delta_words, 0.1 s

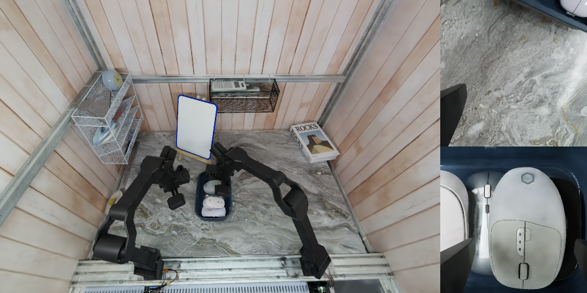R -13 816 445, -33 94 0, 2 1 100, 69. L -184 764 373, 16 98 7, 41 0 -91, 86. Camera 901, 0 77 64, 100 0 0

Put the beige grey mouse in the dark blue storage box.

R right 34 up 40 near 6 cw 3 open 1 L right 0 tipaway 0 open 1
